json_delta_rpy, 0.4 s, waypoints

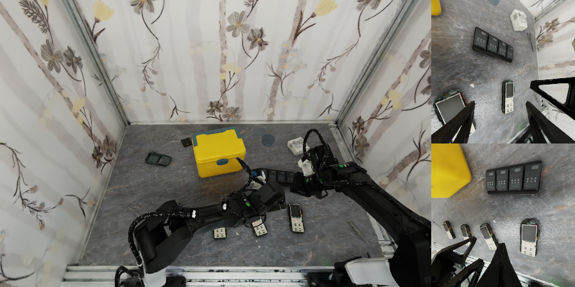R 288 -191 141, 26 34 -90, -15 -91 -39, 0. L 262 -111 126, 48 -53 -70, -8 -82 57, 80. Camera -100 94 904, 63 0 -78, -2 -100 -2

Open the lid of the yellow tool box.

{"right": {"position": {"x": 30.5, "y": 27.7, "z": 14.7}, "rotation": {"roll": 9.8, "pitch": 0.3, "yaw": -3.0}}, "left": {"position": {"x": 44.9, "y": 68.9, "z": 11.3}, "rotation": {"roll": 15.2, "pitch": -16.1, "yaw": 8.7}}}
